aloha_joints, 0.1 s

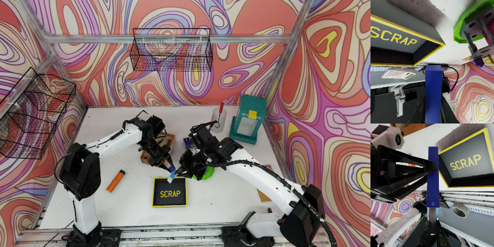R joints 41 76 67 -51 -31 80, 185 -32 212, -2 68 -73, -53 -63 -57, 9. L joints -35 111 90 -70 45 -70, 234 1 147, -41 -59 -70, 65 -72 23, 16. Camera -124 -49 874, 64 -2 -77, -3 -100 0
[-0.611, 1.932, 1.575, -1.218, 0.791, -1.221, 0.18, 0.710, 1.327, 1.175, -0.887, -0.549, 1.400, 0.10]

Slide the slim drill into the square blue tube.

[-0.610, 1.935, 1.574, -1.217, 0.784, -1.216, 0.00, 0.711, 1.336, 1.175, -0.886, -0.537, 1.394, 0.00]
